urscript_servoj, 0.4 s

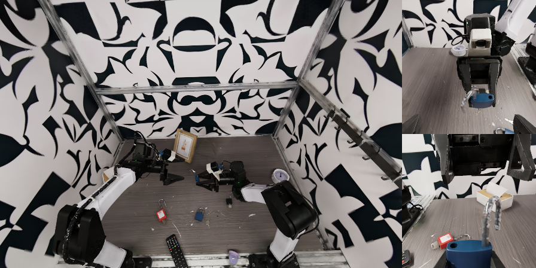R joints 23 103 43 55 -66 0, 299 -3 199, 0 100 -3, 100 0 -6, 38. L joints -12 91 69 -24 70 46, 323 73 260, 2 -97 -25, -100 -2 1, 92. Camera -62 -17 877, 70 0 -72, -2 -100 -2
servoj([0.4083, 1.7911, 0.7520, 0.9664, -1.1531, 0.0060]) # right
rq_move(154) # right
servoj([-0.2049, 1.5926, 1.2016, -0.4166, 1.2219, 0.8026]) # left
rq_move(9) # left

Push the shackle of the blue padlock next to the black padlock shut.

servoj([0.4007, 1.7789, 0.7562, 0.9984, -1.1508, 0.0041]) # right
rq_move(255) # right
servoj([-0.2080, 1.6055, 1.2107, -0.4317, 1.2434, 0.8104]) # left
rq_move(6) # left
